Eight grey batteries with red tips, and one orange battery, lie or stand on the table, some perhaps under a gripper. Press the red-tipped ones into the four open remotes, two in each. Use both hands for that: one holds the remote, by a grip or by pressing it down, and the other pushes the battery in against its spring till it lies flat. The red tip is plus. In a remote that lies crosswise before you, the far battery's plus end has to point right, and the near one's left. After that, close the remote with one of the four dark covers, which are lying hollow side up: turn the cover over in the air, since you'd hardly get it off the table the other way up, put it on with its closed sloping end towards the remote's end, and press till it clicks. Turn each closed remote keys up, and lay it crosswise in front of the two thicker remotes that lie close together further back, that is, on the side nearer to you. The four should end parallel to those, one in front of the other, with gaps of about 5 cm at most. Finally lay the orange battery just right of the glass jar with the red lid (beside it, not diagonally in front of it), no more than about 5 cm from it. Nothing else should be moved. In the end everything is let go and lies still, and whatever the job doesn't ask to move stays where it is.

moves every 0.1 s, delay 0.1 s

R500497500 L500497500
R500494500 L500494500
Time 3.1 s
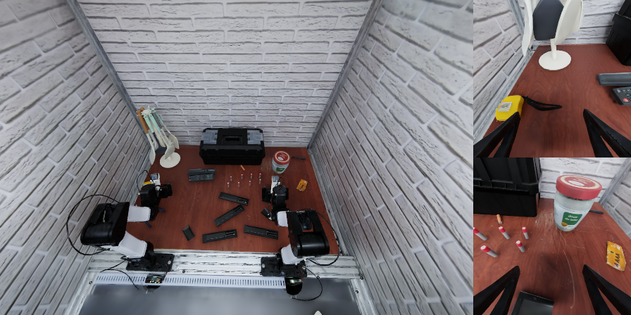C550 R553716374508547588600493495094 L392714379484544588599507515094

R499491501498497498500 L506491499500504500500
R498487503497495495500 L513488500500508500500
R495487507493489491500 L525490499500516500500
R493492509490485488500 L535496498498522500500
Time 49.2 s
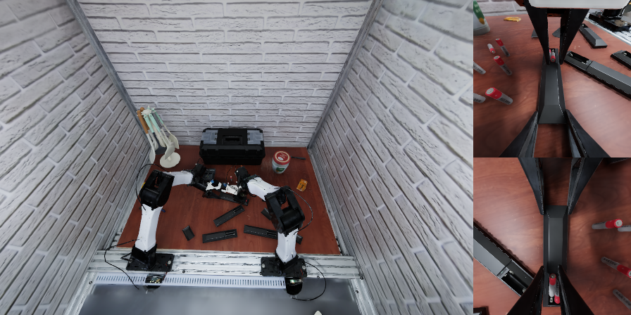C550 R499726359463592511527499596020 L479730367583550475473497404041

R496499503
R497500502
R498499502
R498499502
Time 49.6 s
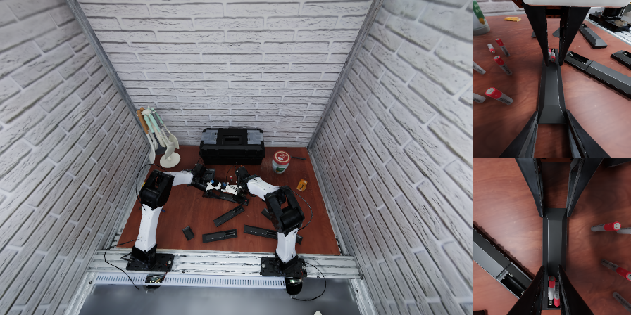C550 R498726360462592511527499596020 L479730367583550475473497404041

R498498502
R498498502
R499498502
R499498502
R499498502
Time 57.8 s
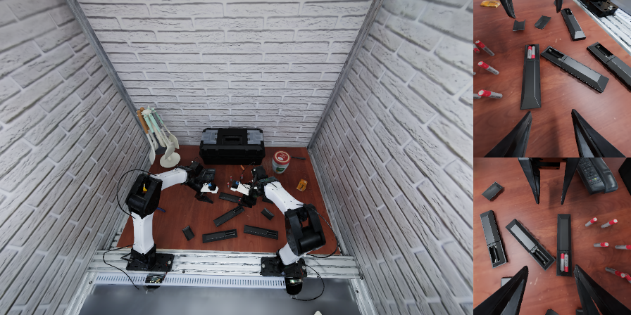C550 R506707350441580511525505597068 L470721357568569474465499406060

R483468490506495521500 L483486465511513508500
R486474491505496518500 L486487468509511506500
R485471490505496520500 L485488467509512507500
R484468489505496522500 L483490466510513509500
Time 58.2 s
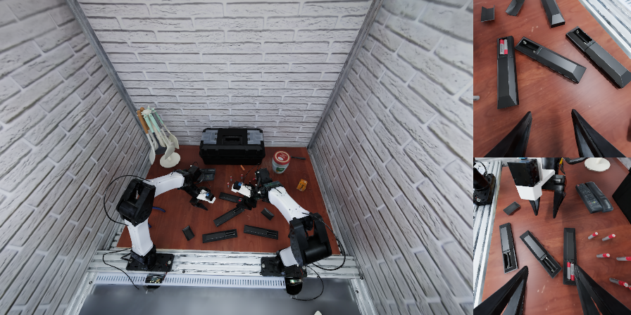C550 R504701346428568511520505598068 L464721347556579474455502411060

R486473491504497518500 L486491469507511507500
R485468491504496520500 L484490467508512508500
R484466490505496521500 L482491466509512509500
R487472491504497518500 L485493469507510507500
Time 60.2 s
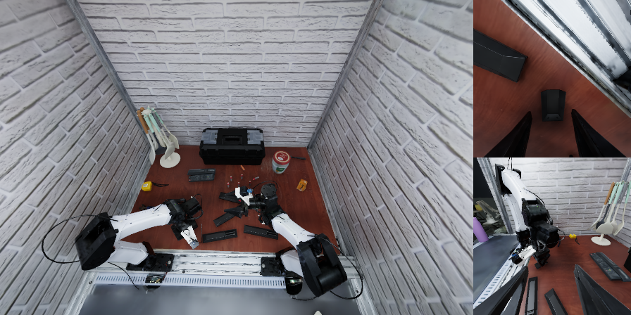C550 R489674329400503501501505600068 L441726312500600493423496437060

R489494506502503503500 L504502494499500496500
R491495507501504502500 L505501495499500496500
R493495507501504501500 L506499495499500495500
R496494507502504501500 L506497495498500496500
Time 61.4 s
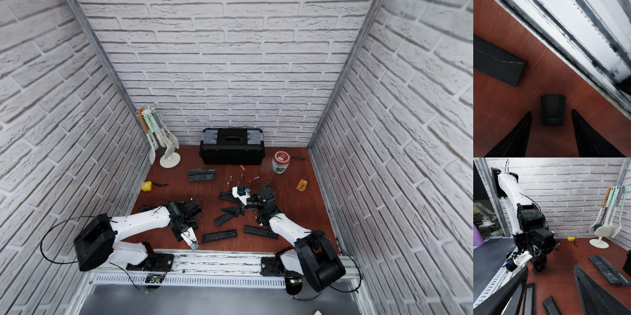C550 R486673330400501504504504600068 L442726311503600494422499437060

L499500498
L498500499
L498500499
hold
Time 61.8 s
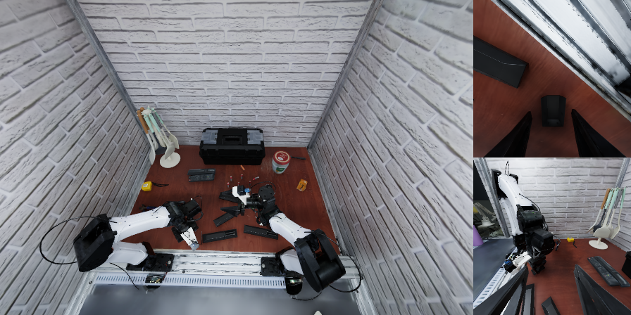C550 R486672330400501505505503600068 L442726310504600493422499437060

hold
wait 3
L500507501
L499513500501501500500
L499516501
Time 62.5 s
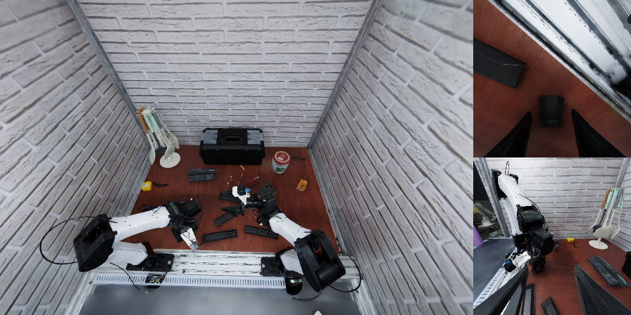C550 R486672330400501505505503600068 L442727310503600492422498437060

L501517503
L504514505
L505512506
L504508506
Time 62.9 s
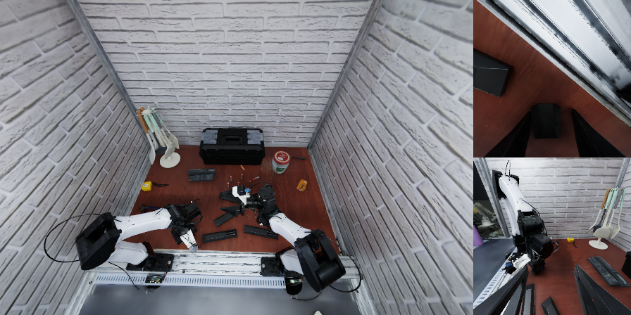C550 R486672330400501505505503600069 L440731308503600491423496437060

L504506506
L503505505
L503505505
L503505505502501499470
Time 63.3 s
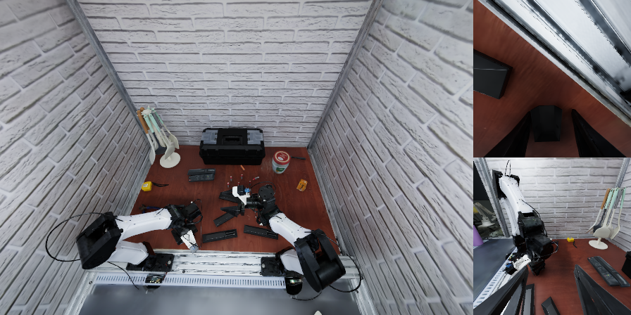C550 R486672330400501505505503600069 L441732309503600491422497437060

L503505505501501499470
L500504503500501500483
L500504502500501501491
L501504501500502500491
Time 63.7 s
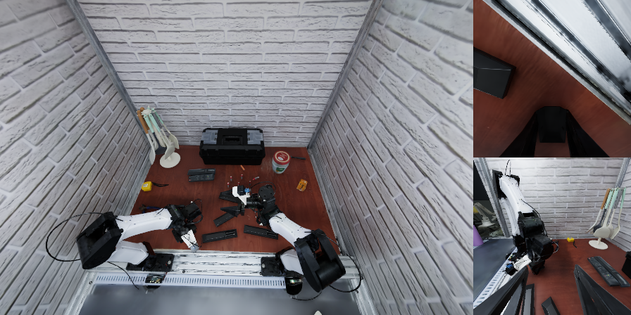C550 R486672330400501505505503600069 L441732309504600492422498437039

L501504501500502500491
L501499502
L500494502
L501486502
L501478502
L504464503499500497490
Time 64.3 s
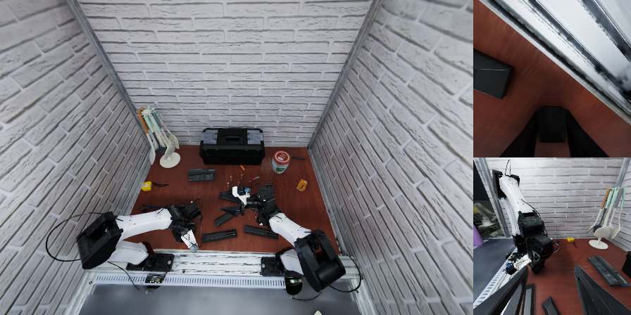C550 R486672330400501504504503600069 L441731309503600492422498438039

L506453505498498494490
L509454505494495488490
L511459504490493484490
L512465502487493481490
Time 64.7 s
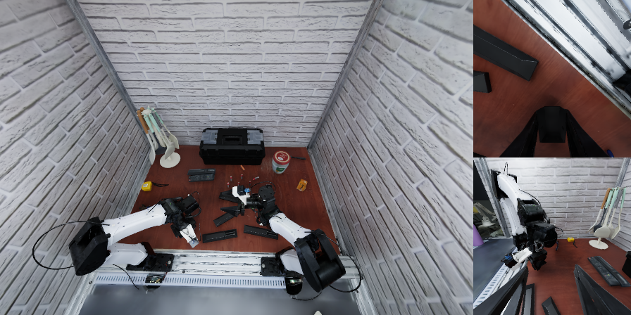C550 R486672330400501504504503600069 L444719313514599491426504433039

L516466501486493479490
L521464502486493476490
L523462503487493474490
L524461504487493474490
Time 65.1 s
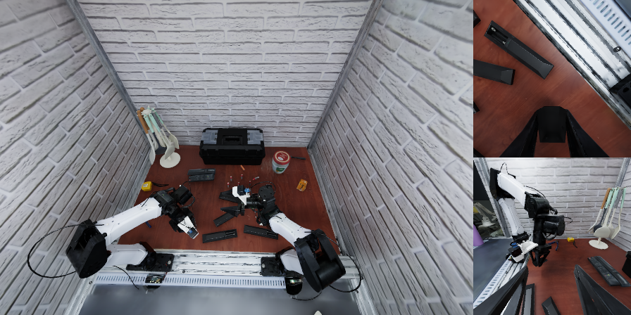C550 R486672330400501504504503600069 L447712315531594483433508426039

L524461504487493473490
L524461504487493473490
L524461505487492473490
L524460506487492473490
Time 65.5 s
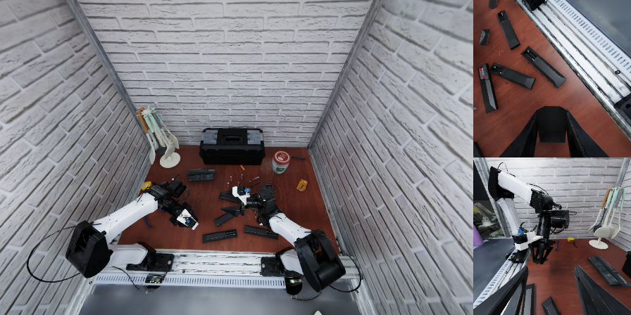C550 R486672330400501504504503600069 L451704317553582477443514419040

L524458508487491473490
L524457510487490472490
L524456512487490472490
L524456513487490472490
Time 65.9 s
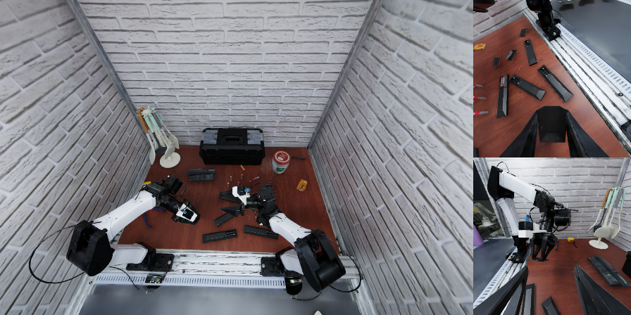C550 R486672330400501504504503600069 L456695319572564474454515412040

L523456513487489472490
L522456513487489472490
L521457512487489472490
L520454513488489471490
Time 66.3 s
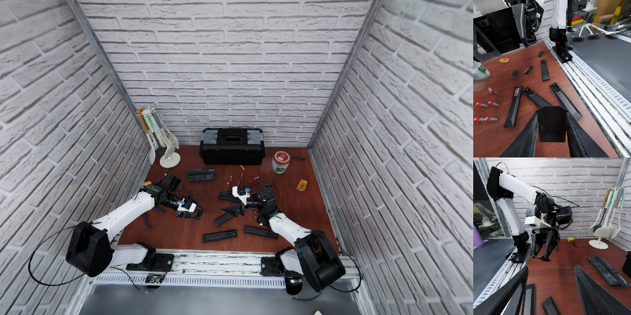C550 R486672330400501504504503600069 L463686323589540477470511405040

L519452515489490471490
L519449516490491471490
L520445518491491471490
L521442517492491471490
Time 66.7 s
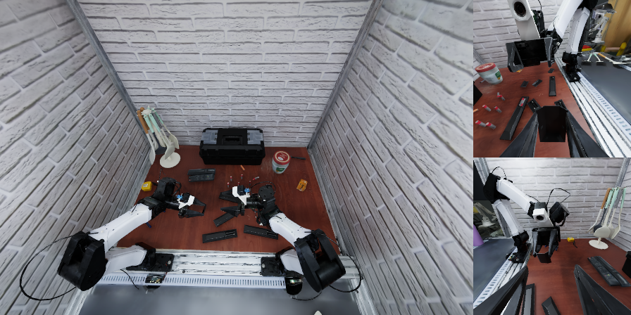C550 R486672330400501504504503600069 L466681326597520484483504401040

L522439514492490469490
L524444511494491472490
L523448509496491476490
L520451507499492479490
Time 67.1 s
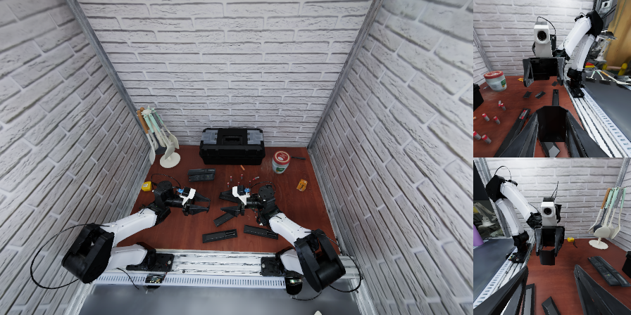C550 R486672330400501504504503600069 L472675329599504489489496401040

L514456507502493483490
L508465508504493487490
L505474508504494491490
L506479507504495493490
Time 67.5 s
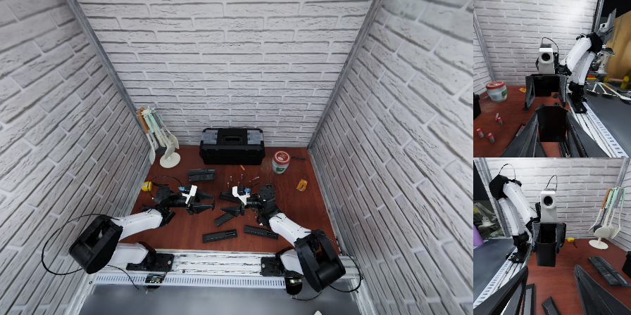C550 R486672330400501504504503600069 L476668329599492492491494401040

L508482506504496495490
L510483506504497495490
L508482506504497495490
L505483508504496495490
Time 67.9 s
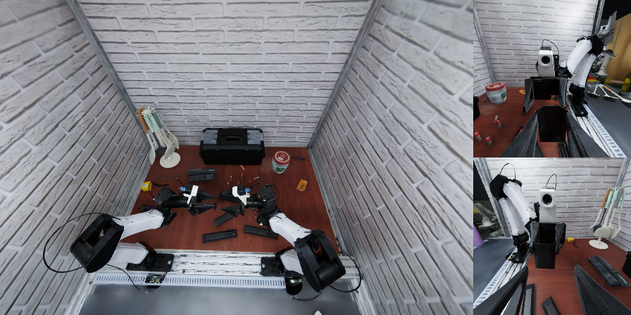C550 R486672330400501504504503600069 L478667329599490492492493401040

L503482507505496495490
L502482507505496495490
L502482506505497496490
L502482506505497496490
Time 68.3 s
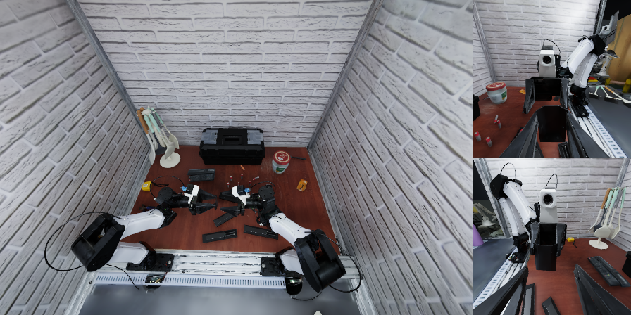C550 R486672330400501504504503600069 L479667329599490493493493401040

L501484505504498496490
L500489502503498497490
L500494500
L500496500
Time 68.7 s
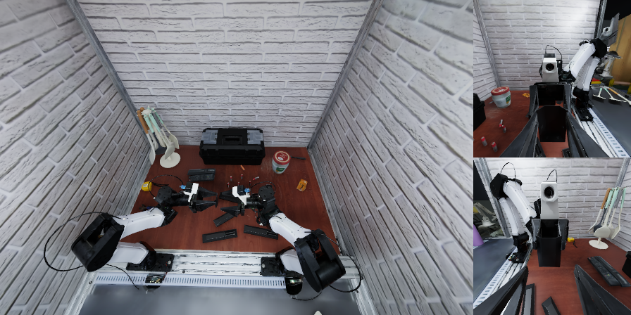C550 R486672330400501504504503600069 L479664331599487495495497400040

L499497499
L499498499
L499498499
hold
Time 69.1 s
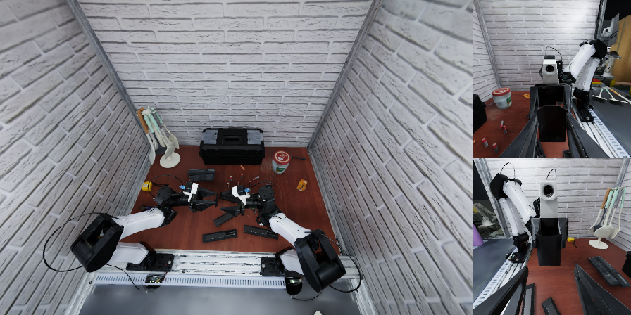C550 R486672330400501504504503600069 L479663331599487496495497400040

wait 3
R493501499
R489501499
R486501499
R487500501
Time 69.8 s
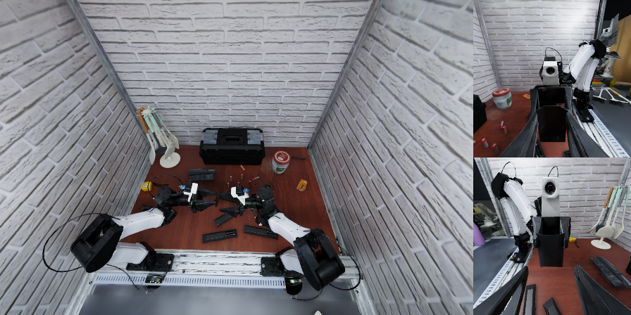C550 R484673329400501502502504600069 L479663331599487496495497400040

R489499503502502501500
R490499503502503501500
R492498503503503501500
R492496503503503501500
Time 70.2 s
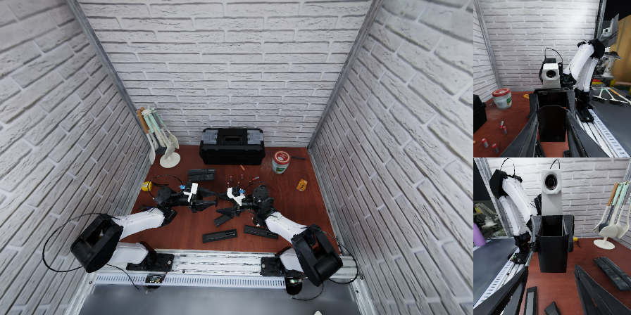C550 R481674329400502502502505600069 L479663331599487496495497400040

R492496504503503501500
R494496504503502501500
R496498503503502501500
R498498503503502501500
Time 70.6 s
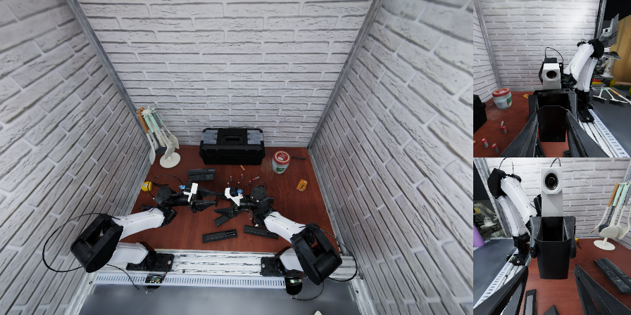C550 R479674329400502502502505600069 L479663331599487496495497400040

R498497502503502501500
R498497502503502501461
R498497502502502501461
R499497502502501501479
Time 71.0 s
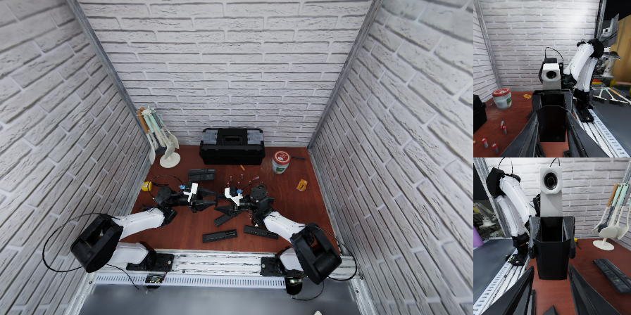C550 R479674329400502503503504600045 L479663331599487495495497400040

R499497501502501501491
R499497501502501501491
R499498501502501501491
R500498501
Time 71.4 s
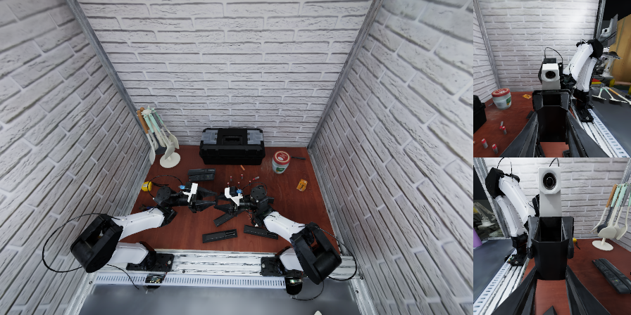C550 R479674329400501504504504600039 L479663330599487495495498400040

R500498501
hold
L501501501
L501502501
L501502501
L501502501
L501502501
L501502501
L501502501
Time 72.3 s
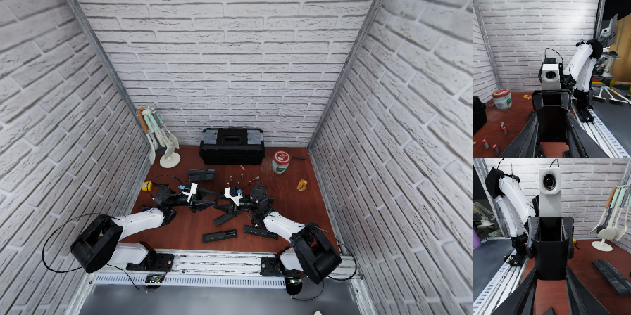C550 R479673329400501504504503600039 L479662330599486495495498400040

L501502501
L501502501
L501502501
L501503501499500501527
L501502501499500501527
L500502500500501500519
R501505497496498498490 L499498499
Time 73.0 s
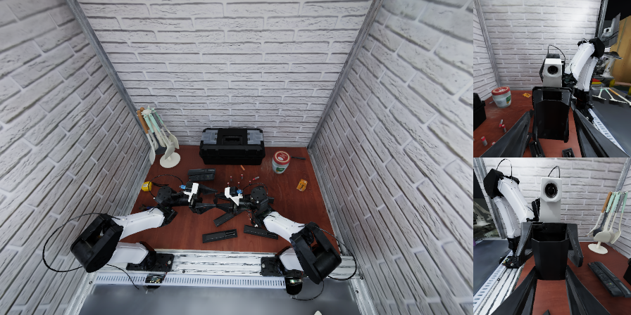C550 R478672330400499506506499600039 L480664331599488496495495400065

R501506496495497498490 L499496499503501498500
R501506496495497498490 L498494498503501498500
R501506496496497498490 L498494498503501498500
R509505496497498498490 L490496498502501499494
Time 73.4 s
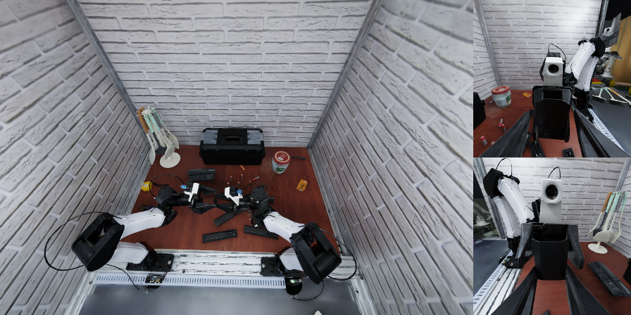C550 R478672330400499506506500600039 L480664331599487496495496400066

R517503497497498499490 L483499499502501499494
R527506499498500496490 L473509503501500502500
R533510500497500492490 L467520504500500505500
R524512498497499492490 L475519500500501505500
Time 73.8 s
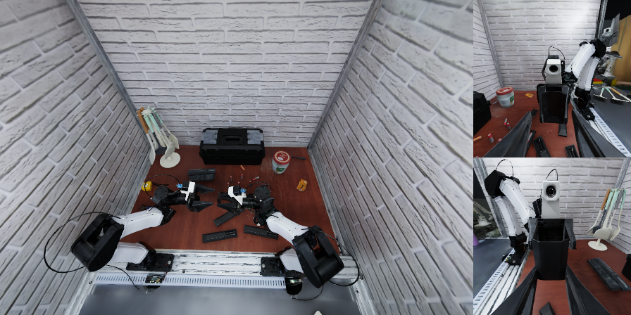C550 R484672331400501507507501600039 L475664333599487498497497400060

R516519499496498488490 L483525502500502508500
R511524504495498484490 L488532505501502511500
R510522506496499484490 L489536508500501512500
R513525508496501480490 L490535509499500511500
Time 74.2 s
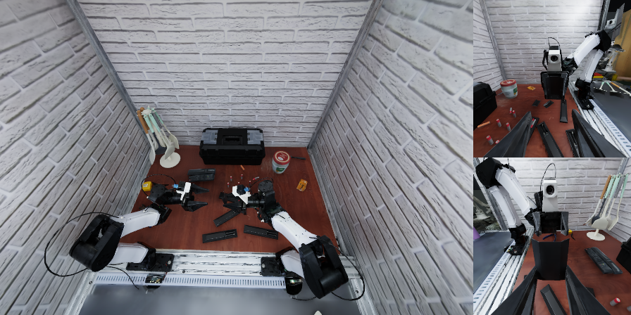C550 R489676333401513507508503600039 L469671336600494498498497400060

R515533507495501477490 L493531508500501510500
R518538511494503473490 L495522505500501507500
R520543512493503471490 L497515502500501505500
R522546510492503469490 L498509499499501503500
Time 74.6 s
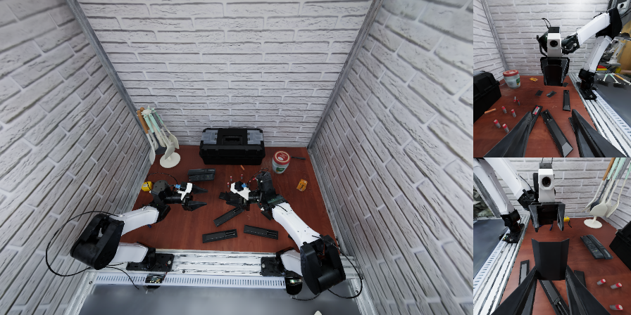C550 R492681337406532509510503599039 L467678339600502500500497400060

R523545509492503469490 L499506499
R524542510492503469490 L499504499
R524541510493504469490 L499503499
R525539511493504469490 L499502499
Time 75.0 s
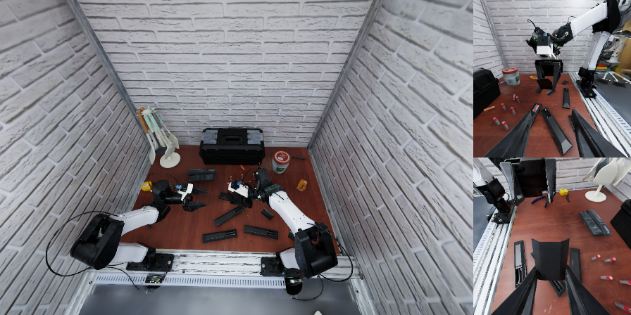C550 R497691342419558509515505599039 L467679338600504499499497400060

R525538510493503469490
R524537511493503469490
R523537510493503470490
R523536509493502470490
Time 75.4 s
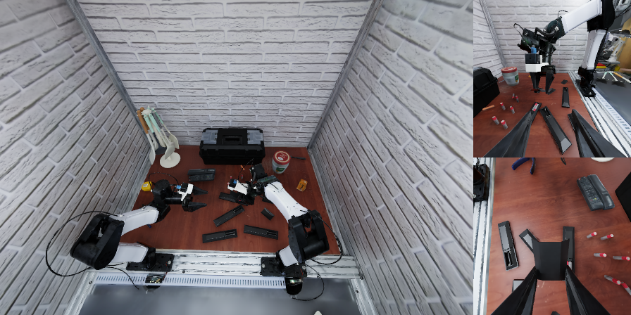C550 R503700348439579509521505598039 L467680338600505499499496400060

R524534510494503470490
R524533511494503470490
R525532510494503469490
R525532509493503471490
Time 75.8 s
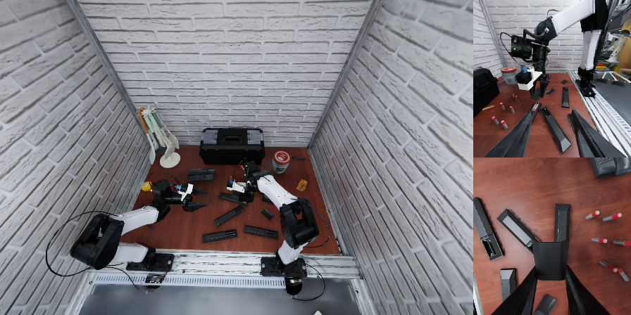C550 R507709353463593507525502597039 L467680338600505499499496400060

R523529507494504473490
R521524504494504477490
R516520500495503483490
R513517498496502488490
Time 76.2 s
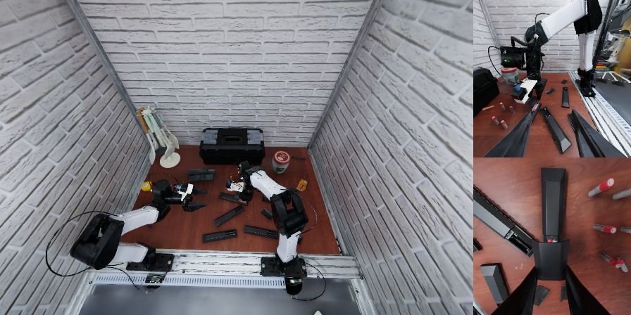C550 R512717357485599505527499596039 L467680338600505499499496400060

R510516497496502491490
R507515496496501493490
R506515496496501494490
R504512496496501495490
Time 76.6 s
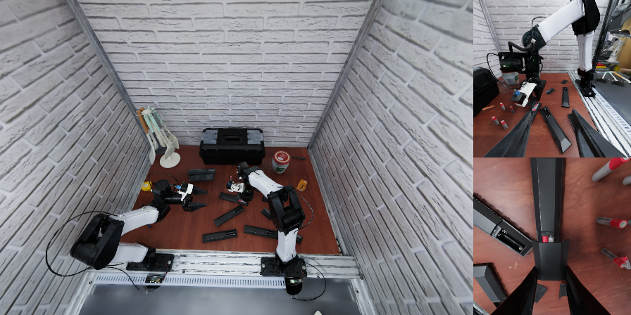C550 R514721358493600504528498596039 L467680338600505499499496400060

R502512496497501496490
R501513496497501497490
R501512496498500498490
R502511495497500498490
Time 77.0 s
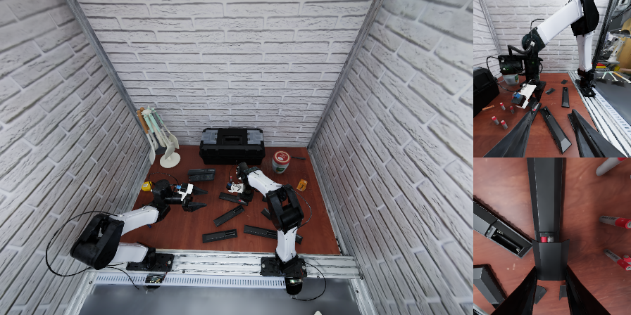C550 R514722358494600504529498596039 L467680338600505499499496400060

R503510494497500498490
R503510492496500497490
R503510492496500497490
R504510492496500497490
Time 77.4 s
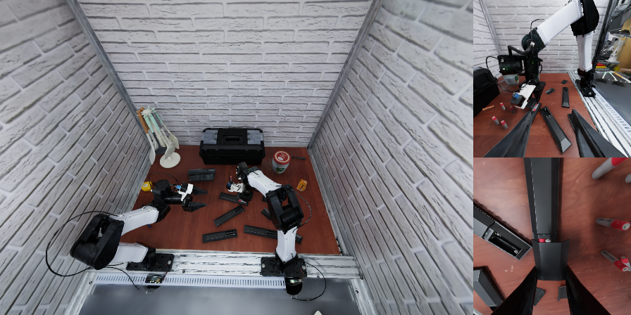C550 R514722359494600505529497596039 L467680338600505499499496400060

R503509492496500497490
R503507493497501498490
R501503496
R501500497
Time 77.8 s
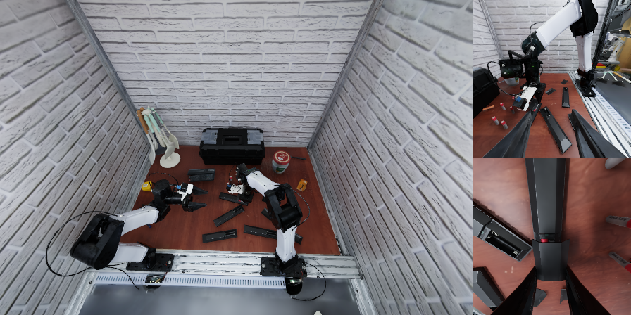C550 R515725357496600502529499596039 L467680338600504499499497400060

hold
hold
hold
hold
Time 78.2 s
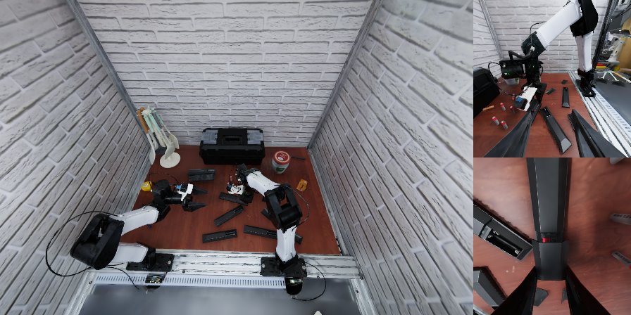C550 R515725357497600501529500596039 L467680338600504499499497400060

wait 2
R500504499
R500510498502500501490
R500512498
R499511500
